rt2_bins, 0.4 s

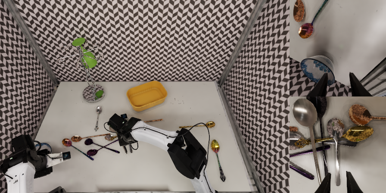R 293 43 55, 29 9 -95, 29 -96 0, 27. L 155 394 98, 26 13 -96, -91 -30 -29, 38. Camera -88 -41 889, 62 0 -78, 0 -100 0

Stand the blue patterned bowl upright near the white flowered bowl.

0 128 128 129 128 129 128 179 127 146 126 127 125 158 151
